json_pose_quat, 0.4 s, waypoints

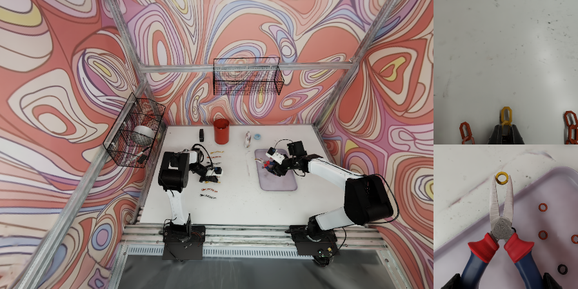R 322 -167 84, 38 47 -80, 80 -60 2, 67. L 275 153 17, -18 -68 -71, -97 26 0, 8. Camera -154 115 880, 63 3 -78, 0 -100 -4
{"right": {"position": [0.322, -0.167, 0.084], "rotation": [0.130, -0.848, -0.426, -0.288], "gripper": 0.067}, "left": {"position": [0.275, 0.153, 0.017], "rotation": [0.302, 0.563, -0.734, 0.231], "gripper": 0.008}}

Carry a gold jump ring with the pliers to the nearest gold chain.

{"right": {"position": [0.288, -0.106, 0.084], "rotation": [0.149, -0.835, -0.456, -0.268], "gripper": 0.060}, "left": {"rotation": [0.301, 0.563, -0.734, 0.231], "gripper": 0.006}}
